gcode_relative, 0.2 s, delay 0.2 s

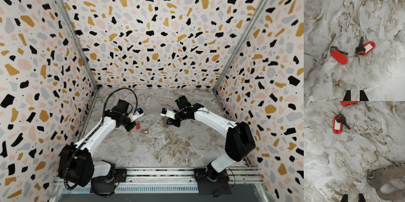R 293 -56 133, 12 55 -83, 97 -25 -3, 12. L 270 170 145, 30 -40 -87, -81 -58 -2, 11. Camera -144 77 874, 64 -3 -76, -1 -100 3

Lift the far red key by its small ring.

T1 G91 G1 X-0.5 Y0.0 Z1.2 A0.0 B0.0 C0.0 S12.7
T2 G91 G1 X0.3 Y1.6 Z-0.1 A0.5 B0.4 C-0.8 S10.2
